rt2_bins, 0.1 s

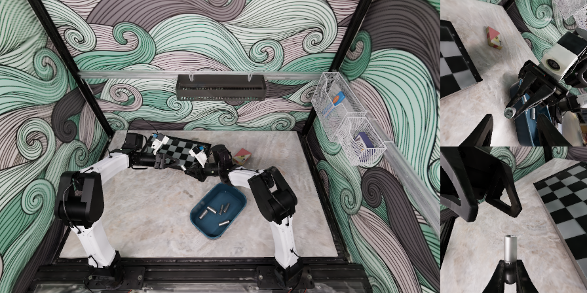R 389 72 134, 15 93 -33, 86 -29 -43, 13. L 408 122 176, 16 -92 -35, -59 -38 72, 49. Camera -131 -64 909, 65 -1 -76, 0 -100 1

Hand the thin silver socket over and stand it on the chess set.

0 128 128 128 128 128 128 255 128 126 128 128 128 128 116
